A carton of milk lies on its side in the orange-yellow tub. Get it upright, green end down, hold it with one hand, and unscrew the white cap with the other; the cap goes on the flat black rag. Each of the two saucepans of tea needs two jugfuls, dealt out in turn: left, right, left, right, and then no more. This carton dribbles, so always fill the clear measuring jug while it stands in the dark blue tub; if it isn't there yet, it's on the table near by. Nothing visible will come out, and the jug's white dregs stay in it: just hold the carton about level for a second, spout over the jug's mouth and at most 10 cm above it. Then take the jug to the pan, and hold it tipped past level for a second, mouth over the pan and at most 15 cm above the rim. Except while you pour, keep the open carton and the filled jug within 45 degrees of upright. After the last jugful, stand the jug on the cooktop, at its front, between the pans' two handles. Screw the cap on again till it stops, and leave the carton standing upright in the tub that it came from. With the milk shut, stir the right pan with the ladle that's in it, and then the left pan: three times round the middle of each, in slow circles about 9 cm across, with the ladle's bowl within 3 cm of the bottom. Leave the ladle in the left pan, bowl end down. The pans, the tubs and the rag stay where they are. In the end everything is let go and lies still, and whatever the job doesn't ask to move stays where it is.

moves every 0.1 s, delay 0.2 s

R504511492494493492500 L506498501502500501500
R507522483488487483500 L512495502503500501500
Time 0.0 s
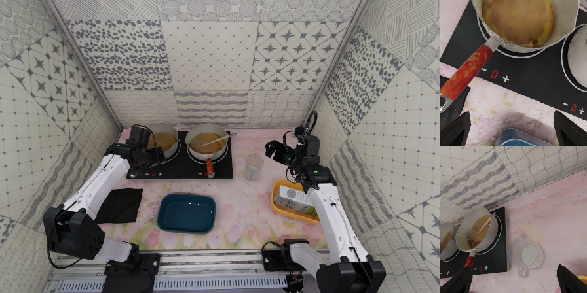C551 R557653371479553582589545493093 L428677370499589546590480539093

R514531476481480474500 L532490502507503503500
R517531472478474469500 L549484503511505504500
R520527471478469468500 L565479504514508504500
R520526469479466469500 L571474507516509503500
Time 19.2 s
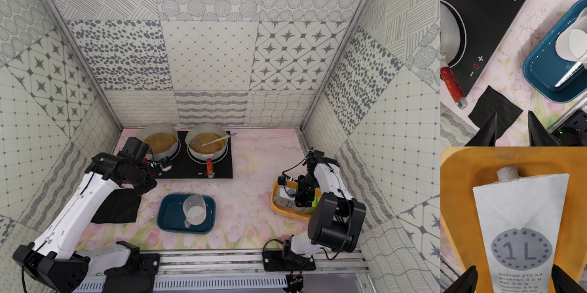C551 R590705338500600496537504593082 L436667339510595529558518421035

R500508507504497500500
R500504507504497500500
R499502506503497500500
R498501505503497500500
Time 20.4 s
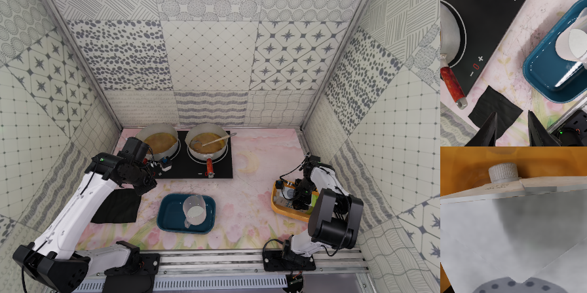C551 R590710339501600497534502594082 L436667339510595529558518421035

R499498501
hold
hold
hold
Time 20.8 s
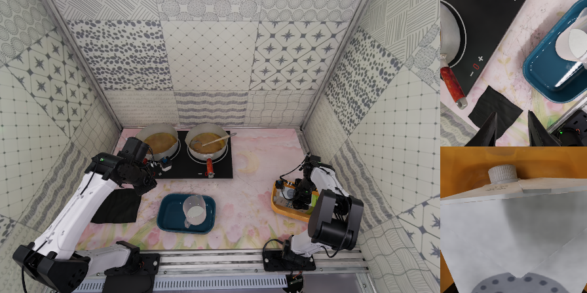C551 R590709340501600499534501594082 L436667339510595529558518421035

hold
R500500500500500500460
R500500500500500500460
R500500500500500500460
R500500498499500501460
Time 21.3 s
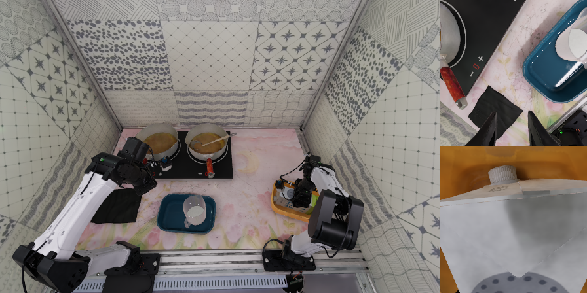C551 R590709340501600500534500594050 L436667339510595529558518421035

R500500498499500501460
R500500499499500501460
R500500499499500501460
R498493493497500501490
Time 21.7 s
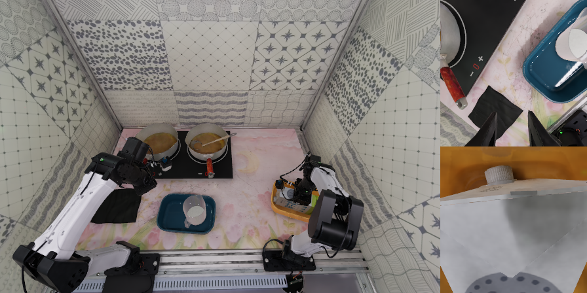C551 R590709340501600499534500594049 L436667339510595529558518421035

R496485488494500502490
R494465487494501503490
R495446488495502502490
R490434498501504502490
R483430503507507502490
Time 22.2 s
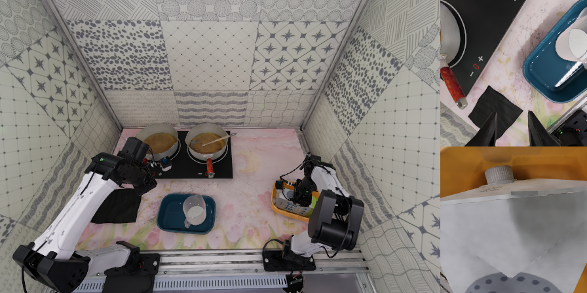C551 R588704337497600492534509594049 L436667339510595529558518421035

R463436500511510506490
R446443496513512509490
R432450494514514513490
R426452496516517514490
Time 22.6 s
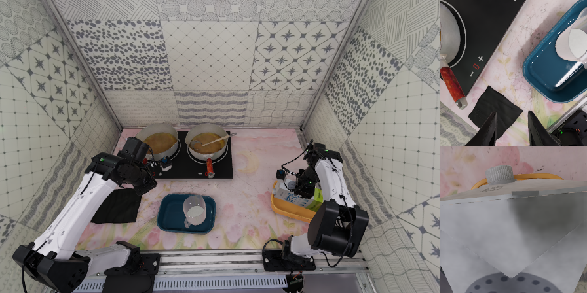C551 R580687339494600502537500593049 L436667339510595529558518421035

R425452502520518515490
R426450508523519516490
R428450514527519520490 L509498497498503499500
R430450521531520523490 L517496493496507498500
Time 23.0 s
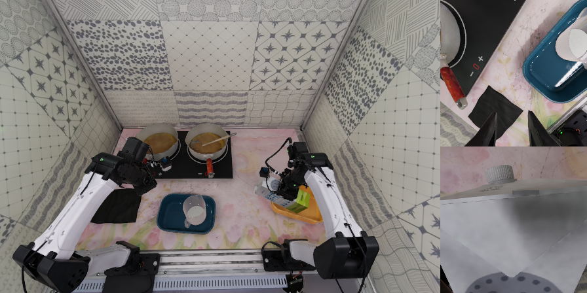C551 R556677333484598513542495591049 L436667339510595529558518421035

R434452527537521527490 L539488489493516496500
R437455530540521530490 L558484484489524494500
R444460530543522535490 L575479483488529492500
R447456532547523540490 L581478481489531491500
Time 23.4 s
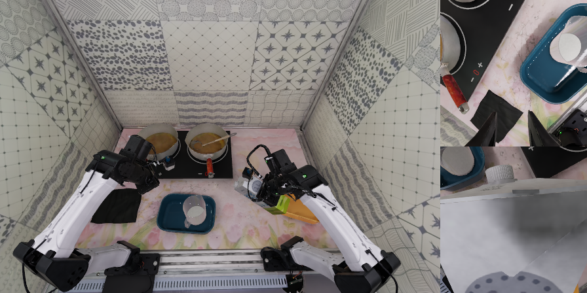C551 R536671329471590533549485586049 L445662339516595527548516414035

R451452532552523547490 L583476480492530490500
R453444532555524553490 L583476480494528490500
R456443528553522556490 L574479481496524491500
R455445522553521558490 L567482483497521492500
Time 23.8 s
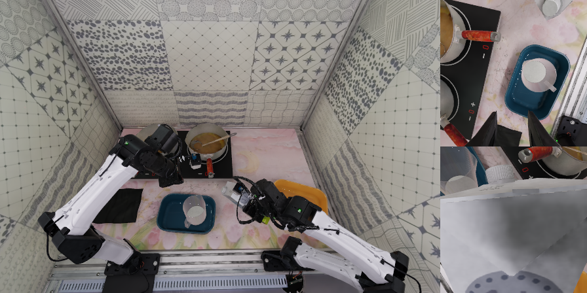C551 R525681325460574554556473579049 L472652337533593517520510403035

R457456514546515551490 L547491486497515495500
R460467506540510545490 L533496489497511497500
R468462505534510542490 L516503491496507500500
R475453507529510541490 L509506492496505501500
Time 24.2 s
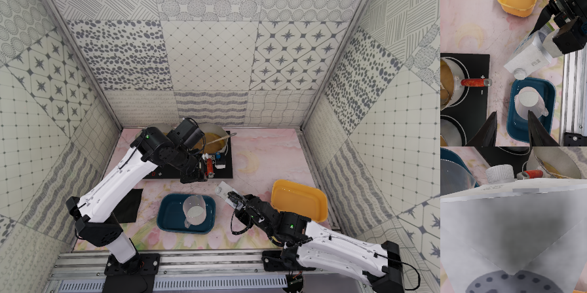C551 R518687327454557568560464571049 L490646335543589512504512401035

R481443511525511539490 L506508493496504501500
R485431516521513538490 L505508493496503501500
R488422521518514538490 L505508493496503501500
R490423521515513535490 L505508493496503502500
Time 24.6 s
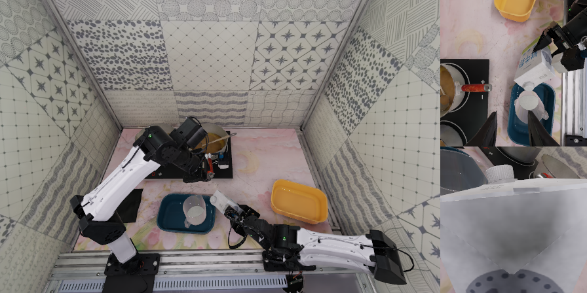C551 R515695323448547571559460570049 L491645335544589512503512401035

R492427519514512533490 L504508494496503502500
R493432518513512531490 L503508496497502502500
R493433517513511530490 L501504498
R493435516512510530490
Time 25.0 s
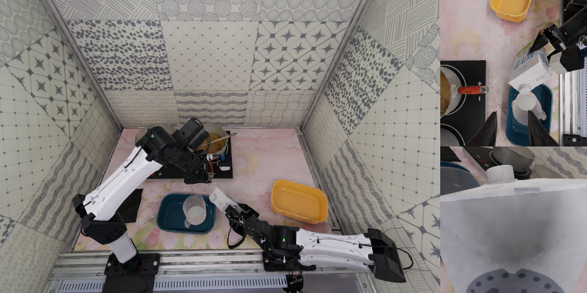C551 R514692324448542574563460567049 L492647333544590508501509400035

R492439513511508528490
R491445511509506526490
R491452508508504523490
R490458506506502520490
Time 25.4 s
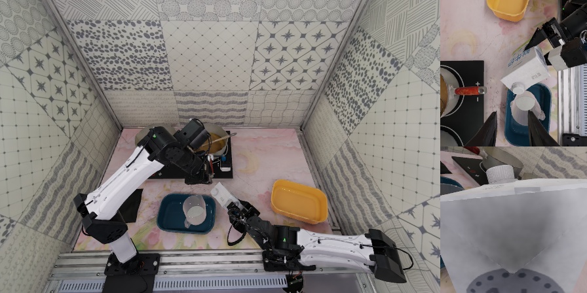C551 R514686327450533580570462560049 L492647333543590508500508400035

R489463504505501518490
R490469502504500515490
R491476501503499513490
R493484500502499510490
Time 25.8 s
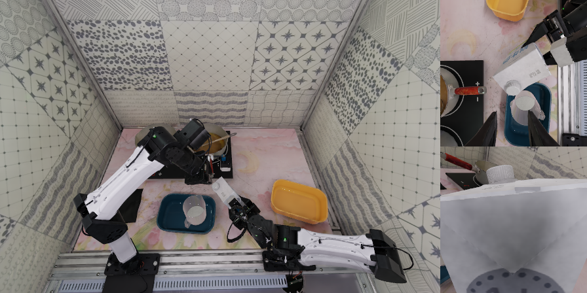C551 R513680329450526583575466556049 L492647333543590507500508400035

R495489500501499507490
R496493500500499505490
R497497499500499503490
R497499499
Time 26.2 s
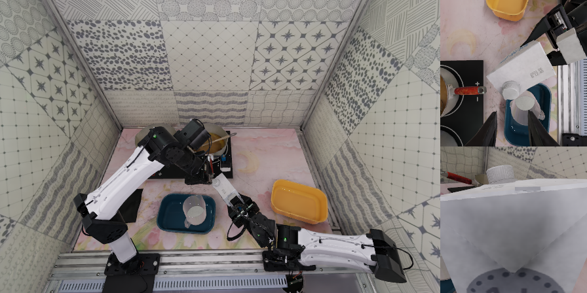C551 R512676329448521583578471556049 L492647333543590507500508400035

R498501499
R498502499
R499503499
R499503499
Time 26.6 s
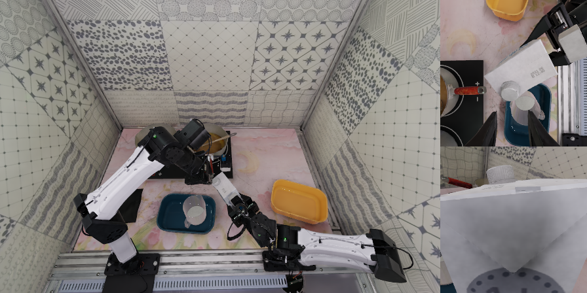C551 R512675329448519583578472556049 L492647333543590507500508400035

R499502499
R499502499
R499502499
hold
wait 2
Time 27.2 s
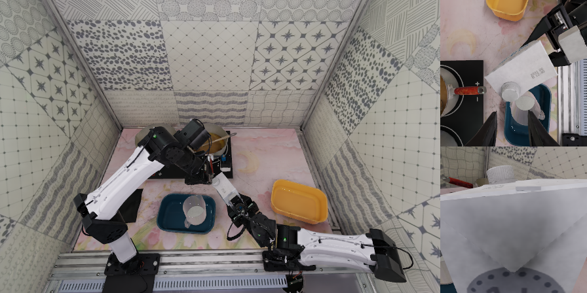C551 R511676329447520583578472556049 L492647333543590507500508400035

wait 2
L505505503500500499500
L510509505501501498500
L515516507500501498500
L519518508501502497500
L517515506500502498500
L514513504
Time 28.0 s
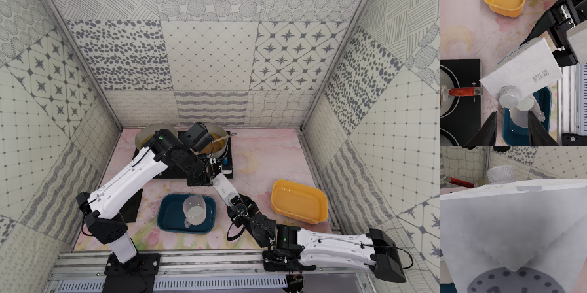C551 R511676329447520583578472556049 L493653334541591505499506400035

L511506504
L508504504
L507499503
L507498503
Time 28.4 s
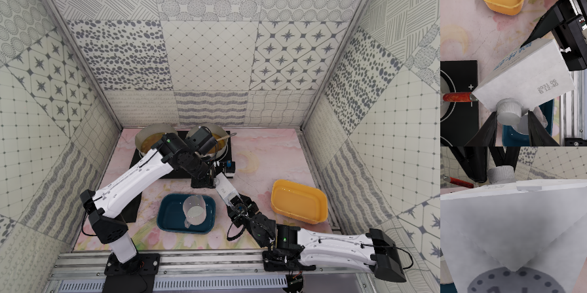C551 R511676329447520583578472556049 L495657334541591504499505400035

L506498502
L505498502
L505498501
L504499501
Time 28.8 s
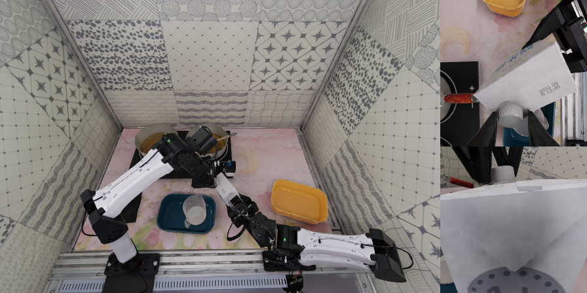C551 R511676329447520583578472556049 L496656334542591505498506400035

L502500501
hold
hold
hold
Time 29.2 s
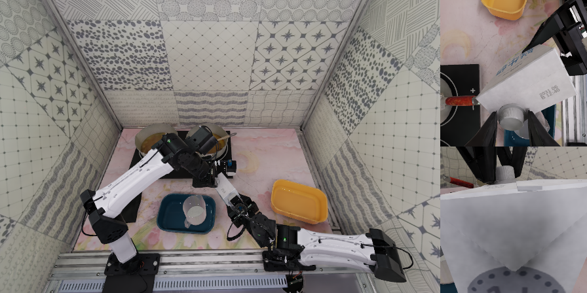C551 R511676329447520583578472556049 L497656335543590505498506400035

hold
L500501501499500501494
L500501501499500501494
L500500500500500501488
L499497499500500500488
L499496499500500500488
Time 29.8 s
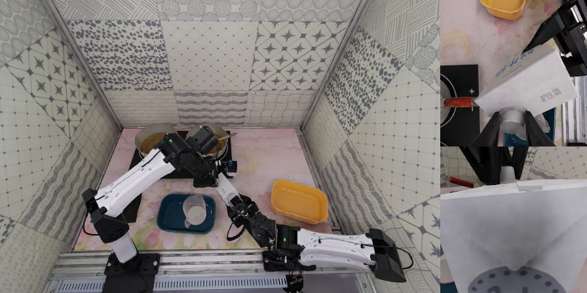C551 R511676329447520582578472557049 L497657335542591504498505400026

L499496499500500500488
L499496499500500500494
L499497499500500499494
L499498499494487499494
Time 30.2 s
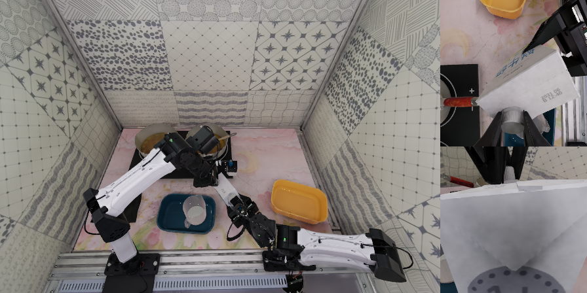C551 R511676329447520582578472557049 L497657335542591504498505400024

L499498499488475498504
L499498499478455496500
L499498500470440495500
L499498500465429495500
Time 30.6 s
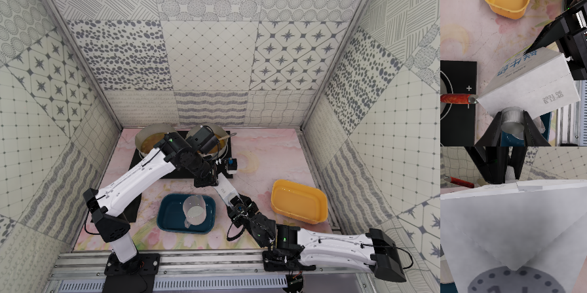C551 R511676328447520582577472557049 L497657335542591503513498401024

R502500502 L501497501462422494500
R503499502 L501496502461418493500
R503499502 L501495502460416493500
R503499502 L501495501462419494500
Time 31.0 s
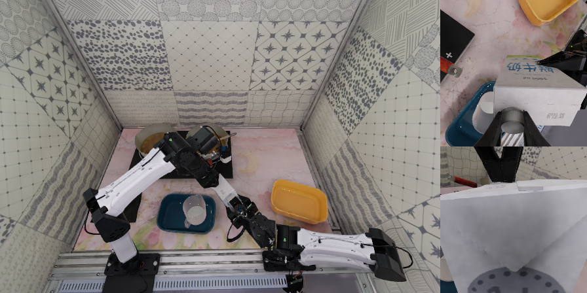C551 R510676328445520581576472558049 L497657334542591502568470433024

R503500502 L500495500463422494500
R502500502 L496491497473444496500
L492489495482465498500
L483481494490481500500
